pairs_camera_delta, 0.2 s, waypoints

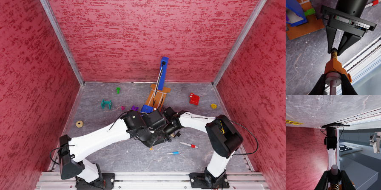R 57 260 776, -81 57 -13, 54 65 -53, 19. L 30 221 699, 23 49 84, 75 46 -47, 24. Camera 893, 1 -64 -77

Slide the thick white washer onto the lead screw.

R: position x=+0 y=+0 z=+0 rotation rx=+0.2 ry=+0.3 rz=+0.1 grip=-19 | L: position x=+1 y=+0 z=-1 rotation rx=+0.4 ry=+0.1 rz=+0.2 grip=+11
